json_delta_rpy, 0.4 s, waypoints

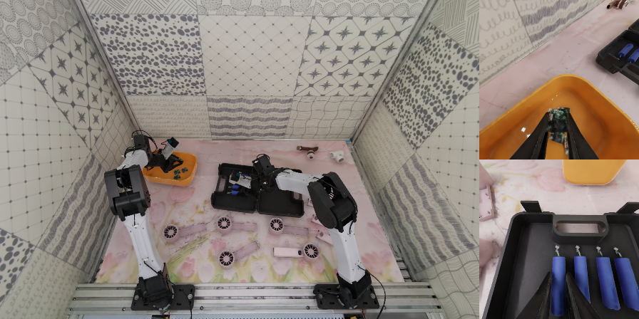R 393 51 33, 10 69 -71, 99 -13 0, 18. L 537 337 75, 48 -60 -63, -77 -63 1, 26. Camera -120 62 886, 64 -1 -77, -1 -100 1

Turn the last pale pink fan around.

{"right": {"position": {"x": -2.5, "y": -1.7, "z": -6.4}, "rotation": {"roll": -0.6, "pitch": 0.7, "yaw": 0.0}, "grip": 0.33}, "left": {"position": {"x": 0.8, "y": 4.0, "z": -11.3}, "rotation": {"roll": 0.8, "pitch": 1.0, "yaw": 0.8}, "grip": 0.56}}
